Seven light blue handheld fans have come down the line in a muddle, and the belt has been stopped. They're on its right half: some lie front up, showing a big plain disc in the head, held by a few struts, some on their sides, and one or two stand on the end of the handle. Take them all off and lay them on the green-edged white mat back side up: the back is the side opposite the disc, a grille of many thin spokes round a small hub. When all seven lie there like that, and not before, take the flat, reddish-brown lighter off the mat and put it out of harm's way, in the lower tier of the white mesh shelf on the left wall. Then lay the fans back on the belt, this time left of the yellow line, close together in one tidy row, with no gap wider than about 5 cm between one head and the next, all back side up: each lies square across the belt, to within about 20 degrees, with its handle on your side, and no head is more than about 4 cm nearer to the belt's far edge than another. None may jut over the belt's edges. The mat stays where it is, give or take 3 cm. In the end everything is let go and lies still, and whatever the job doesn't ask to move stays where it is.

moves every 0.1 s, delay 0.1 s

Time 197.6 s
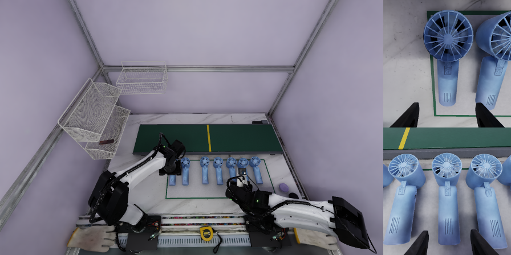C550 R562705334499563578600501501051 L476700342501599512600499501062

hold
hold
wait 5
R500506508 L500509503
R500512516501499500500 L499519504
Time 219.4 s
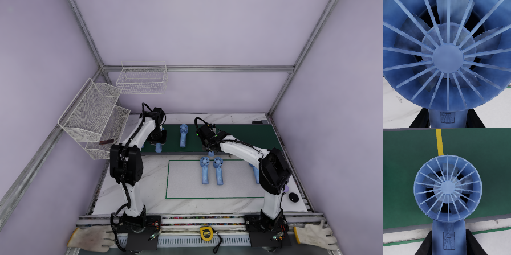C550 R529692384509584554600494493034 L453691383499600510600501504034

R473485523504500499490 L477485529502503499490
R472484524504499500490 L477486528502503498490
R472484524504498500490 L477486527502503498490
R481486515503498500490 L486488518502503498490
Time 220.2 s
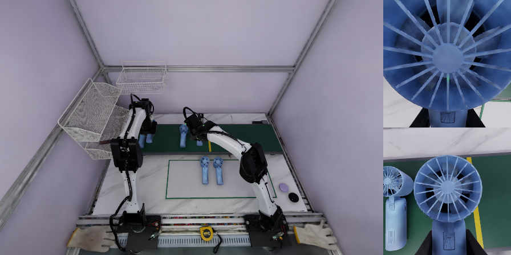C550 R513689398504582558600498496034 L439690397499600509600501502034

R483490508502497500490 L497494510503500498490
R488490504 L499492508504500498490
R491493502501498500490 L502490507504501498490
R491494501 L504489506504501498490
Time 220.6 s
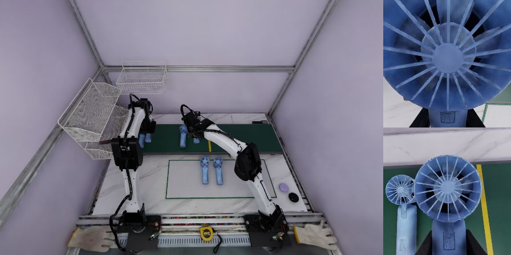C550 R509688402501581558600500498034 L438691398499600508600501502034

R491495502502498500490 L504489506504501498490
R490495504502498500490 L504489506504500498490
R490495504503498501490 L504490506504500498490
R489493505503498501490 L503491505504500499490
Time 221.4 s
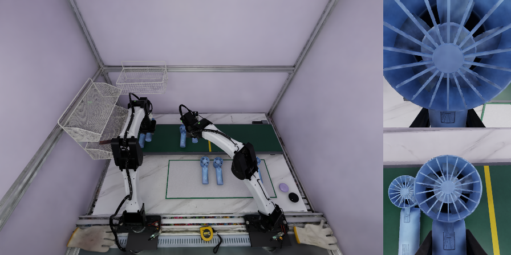C550 R506690404500582558600500501034 L438689399500600510600499502034

R495489500 L501496502
R495489500 L501496502
R496490500 L501496501
R497492500 L500496500
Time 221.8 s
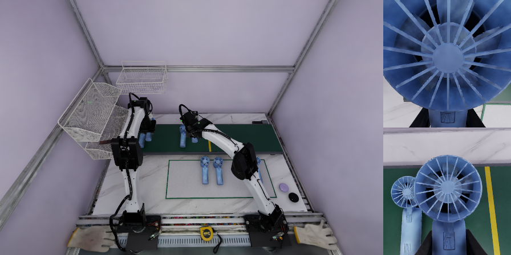C550 R506690404499581558600500502034 L438689400500599510600499502034

R500495500 L500496500
R501495501 L500496499
R502495501 L500497499
R502495501 L500497499
R502496501 L500498499
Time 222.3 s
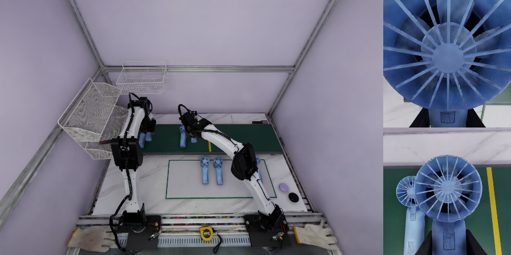C550 R505689404498581559600500502034 L438689400500599511600499502034

R501496501
R501496501 L500502499
R500496501 L499503499
R500497500 L500503499
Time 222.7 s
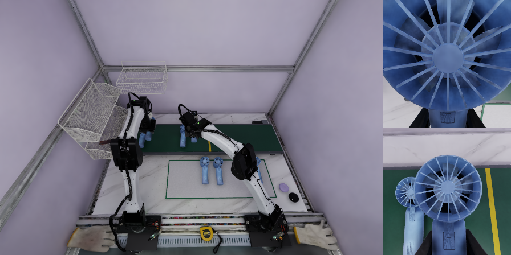C550 R505689404499580559600500502034 L438688400500599512600499502034

R500498500 L500502499
L500502499
L499502499
L499502499
L500502499
L500502499
L500502499
L500502499
R499508500 L500511500
R498516501 L500519500
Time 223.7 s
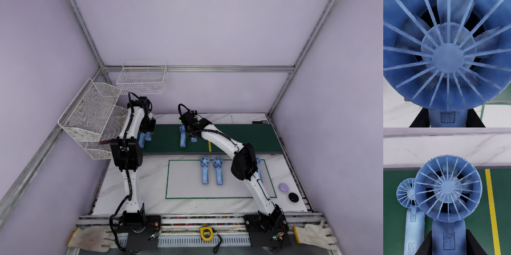C550 R505688404499580560600500502034 L438688400500599512600499502034

R497530503 L500531501
R496539505 L500535505
R496530505 L500521509504500500490
R495528507 L499516512506500500490
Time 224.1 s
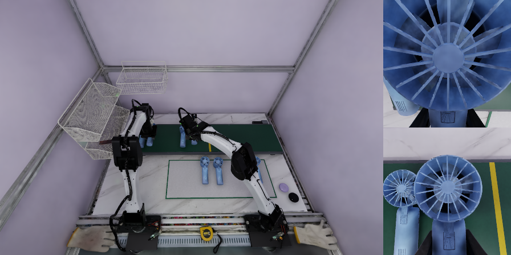C550 R505696404500581558600499502034 L438700397501600505600499502034

R495530508 L499515514507500500490
R496531507 L500518509505500500490
R498531505 L500515507504500500490
R498527504 L500506509504500500490
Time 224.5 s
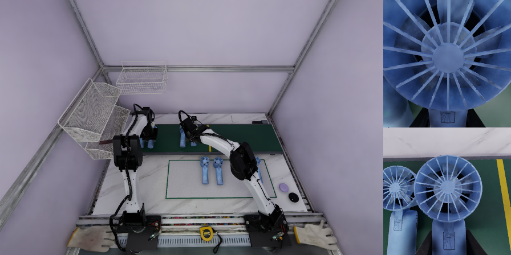C550 R504700405498580560600501502034 L438707398501600508600499502034

R498525503 L500503509504500500490
R499524502 L500502508503500500490
R500524501 L500502505
R500524501498500498490 L500502503
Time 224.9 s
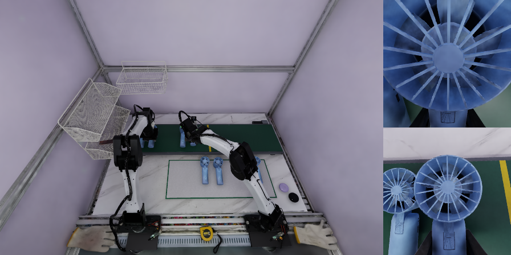C550 R504701406497579562600502502034 L438708399501599511600499502034

R501525500497500498490 L500502502
R501525500497500498490 L500502502
R502523499497500498490 L500502502
R501515498498500499517 L500501501500500500518
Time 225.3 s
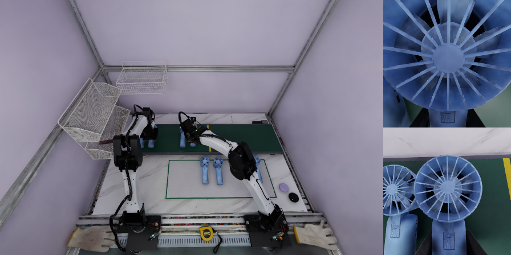C550 R504704406498579561600501502034 L438708400501599511600499502034

R500504499499500500517 L500500500500500500518
R498496499500500501513 L500499500500500500513
R500496497 L500498498
R501485494 L500488497
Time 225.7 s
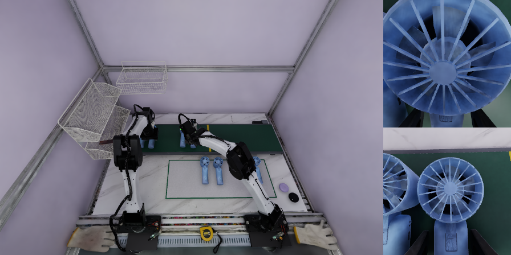C550 R504707406498580560600501502050 L438708400501599512600499502050

R501473491 L500477496
R505453484 L501457495
R507434478 L501440494
R518434471498500500500 L510443486
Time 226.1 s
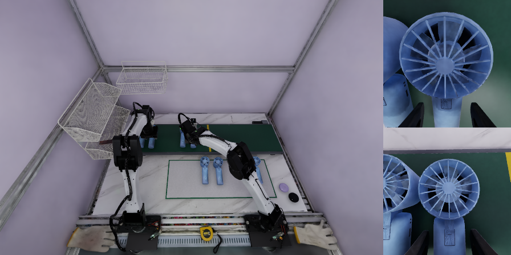C550 R504705404500581559600499502050 L438702402500599514600499502050

R527440467 L518454476
R536455464497501500500 L525465467495500500500
R530476471495501498500 L520478474495501500500
R530489474494501498500 L522487475496500501500
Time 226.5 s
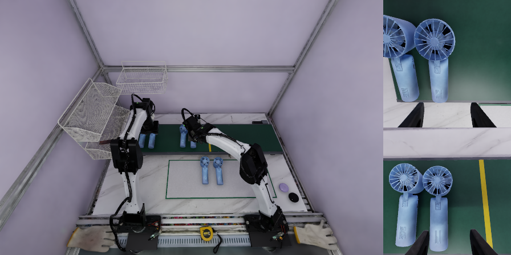C550 R510688396498580560600500503050 L444688398501599515600499501050

R535498473493501498500 L524493474496499501500
R544500468492501498500 L529496470497499501500
R532489478496501501500 L523496476
R529486480497500502506 L524498478499499501505
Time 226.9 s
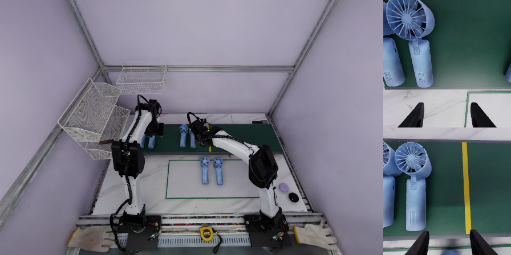C550 R521690389503584554600495501050 L452686390501599512600499500050

R529491478497499502506 L524500480500498501505
R537499471494499501500 L528504477
R529497478495499501500 L522502482
R527495479496499502500 L523502483501499501505
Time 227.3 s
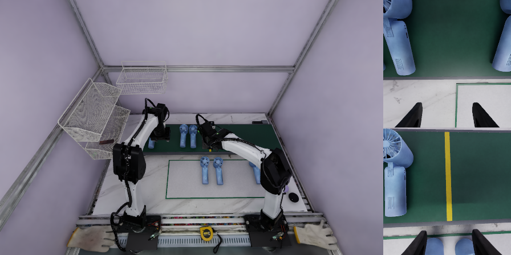C550 R531690383504585552600495500055 L462686384502599511600498499055

R529497477496498502500 L523503482501498501505
R536502471495498501500 L527504477
R529498477496499501500 L522502483
R527497479496499502508 L523502483
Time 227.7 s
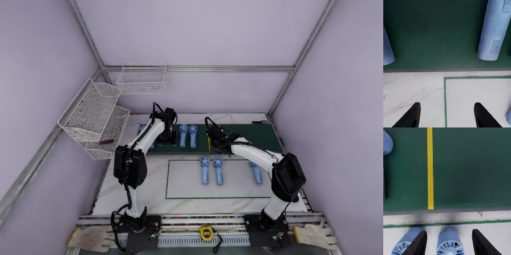C550 R541691376505587549600494500055 L471688378502599511600498499059

R528499477496498502508 L523503482
R536504471494498501500 L526505477499498502500
R528501476495498501500 L521503481
R526500476496498502500 L521503481500498501505
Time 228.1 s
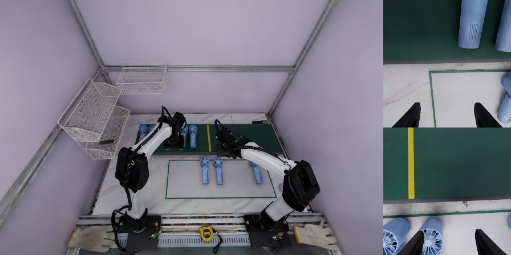C550 R551691371505588547600494499062 L480689372502599511600498498059

R528503474495497502500 L521504480500497502505
R536507469494498502500 L525505477500497502500
R527503475495498502500 L521503481
R525503475495497502500 L521504481
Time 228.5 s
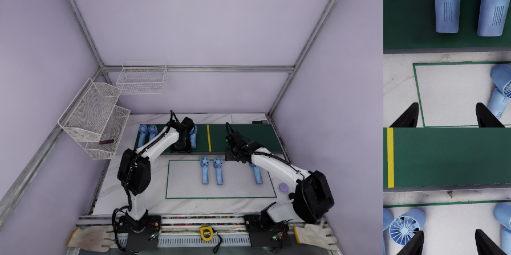C550 R562692365505589546600495499062 L490690366502599511600498498063

R527506473495496502500 L520504481500497502500
R535509468494497502500 L524505478500497502500
R526506474495497502500 L519505481500498502500
R523505474495496502500 L519506481499498503500
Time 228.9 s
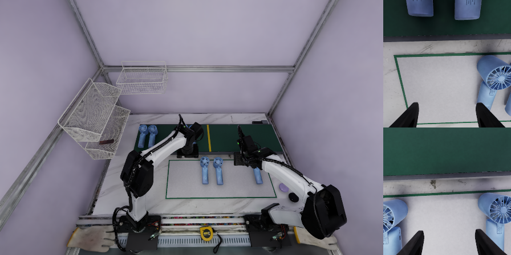C550 R572693359505589545600496498062 L499691361503599512600497498063

R525508471493495502500 L520508480499498503500
R533512466492496502500 L524510478499498504500
R524509470493496502500 L520510482499498504500
R521510470493495502500 L520512484499498504500
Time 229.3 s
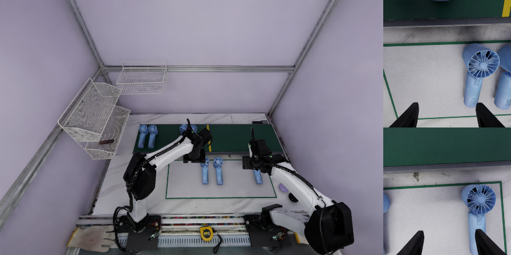C550 R581694355504589545600496497062 L506691355504599513600496498063

R519511471492494503500 L519512488499497504500
R521512470492495503500 L519511489499497504500
R517510472493495503500 L519509489500498503500
R509510475493494503500 L515508491500499503500
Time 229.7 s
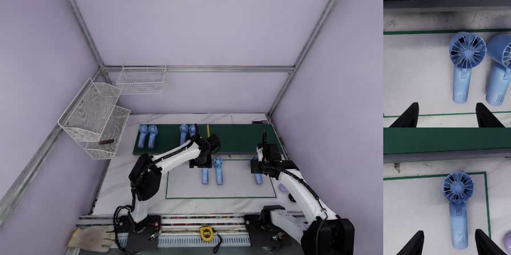C550 R592695349505590543600496496062 L515694349504599512600496498063

R502509479494494504500 L508507496500498504500
R499511482494494504500 L506509499500498504500
R499512484494495504500 L504511499500499504500
R499512485494496504500 L504513497500499504500
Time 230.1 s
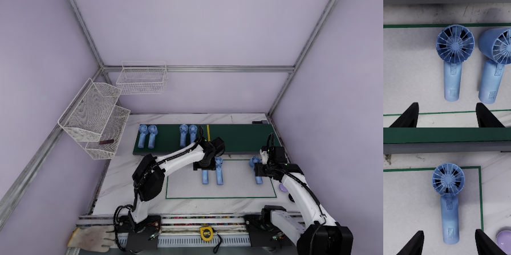C550 R596697346504591542600496499062 L519695347505599512600495499063

R499511487495497504500 L504513497500500504500
R499510488496497504500 L503514497499500504500
R499510489496497505500 L502516497499500505500
R498509490497497505500 L501516497499500505500
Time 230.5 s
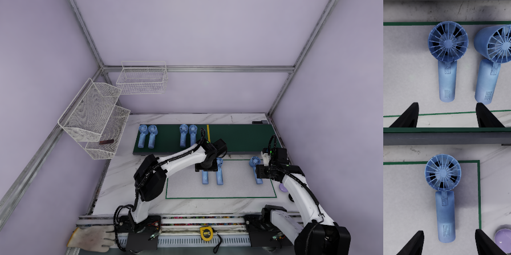C550 R598699344504592539600496500062 L521696346506599513600494499063

R496507492497497504500 L500514497499500505500
R493506493498497504500 L498512498499500505500
R492504494498498504500 L496511499499500505500
R492504493497498505500 L495511499499500506500
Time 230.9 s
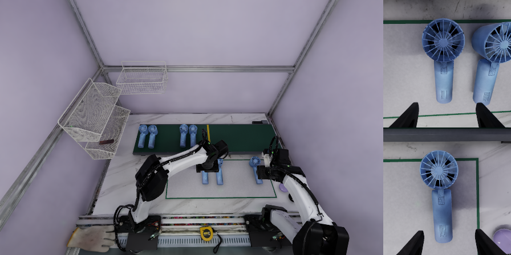C550 R599700343504592539600496500062 L523697345506599513600494500063

R492504493497498505500 L495511499499500506500
R492504493497498505500 L495509499499500505500
R494504493497499504500 L496504498499500503500
R496504493497499503500 L497499499
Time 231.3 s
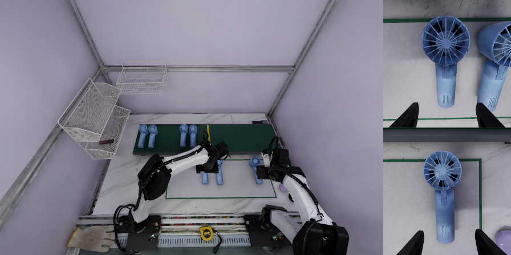C550 R598700343502592539600498502062 L522700345502599512600498500063

R498503493 L498498499
R499502495 L499498499
R499501497 L500498500
R500500499 L501498500
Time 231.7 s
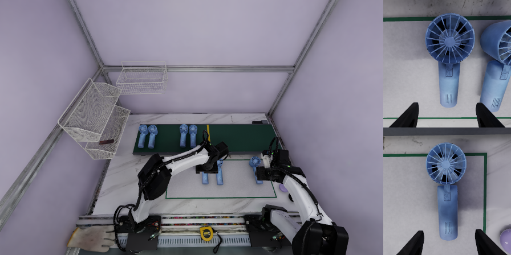C550 R597701342499593537600500502062 L521700345501599512600499500063

L501498501
L501498501
L501498501
L501498501
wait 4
R500508505 L501509500
R500517509 L501519501
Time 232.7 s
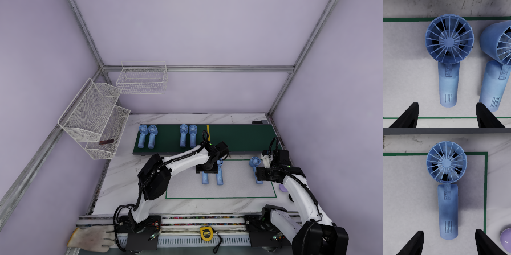C550 R597701341499593537600500502062 L521700345501599512600499500063

R500529515 L501533503
R501535521 L499546503500499501500
R501530524504500499500 L500546503
R501522524506500499500 L501541504
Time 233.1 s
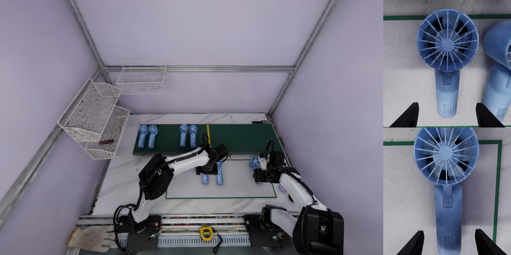C550 R597712342498595532600501503062 L522707345501599512600499500063

R502508523508501498500 L502527504
R502503519507501499500 L500518503
R501500513505501499500 L498513502
R501500508503501499500 L496512500
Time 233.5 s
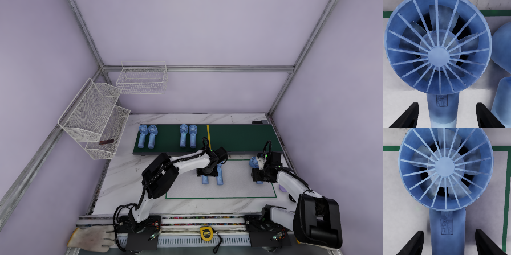C550 R597716347499593536600500504062 L523712346503599513600498500063

R500501505 L495512499
R500501504 L494512499
R500502503 L494512499
R500501503 L495510499
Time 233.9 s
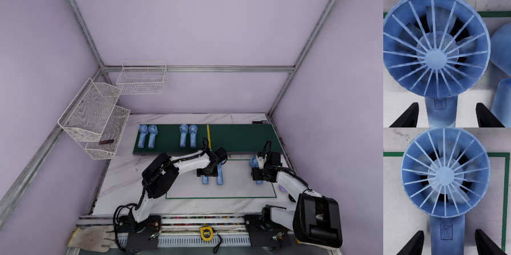C550 R597716348499593537600500504062 L523713346503599513600497500063

R500501502500501500460 L496507500499499501460
R500500501500501500460 L498503501499499501460
R500500501500501500477 L499500501500500500476
R501499500500501500487 L499500501500500500488
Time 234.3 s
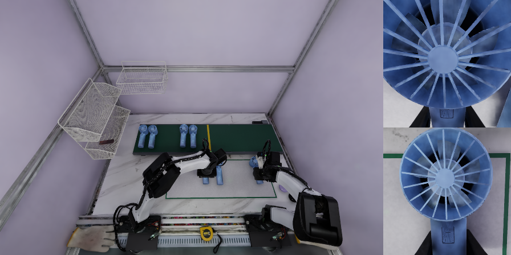C550 R597716348499593537600500503034 L522715346501599512600499500034

R501499500500500500487 L499500501500500500488
R501500500500500500487 L499500501500500500488
R501487499 L499488501
R500475499 L499476500
R494456502 L495456503
R488440509502501499490 L493436506
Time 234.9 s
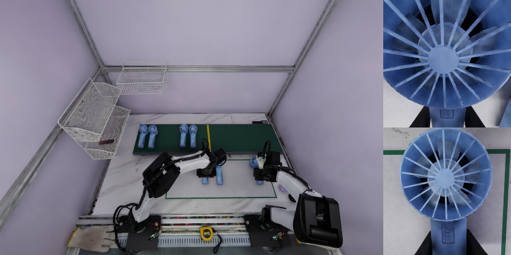C550 R597714347499594535600500502034 L521715346499599511600501500034

R477446516501502499490 L487433514502500497490
R470461516499504499490 L478437517502501497490
R469477514496506499490 L471445517501502498490
R480487509496507498490 L479458511501503498490
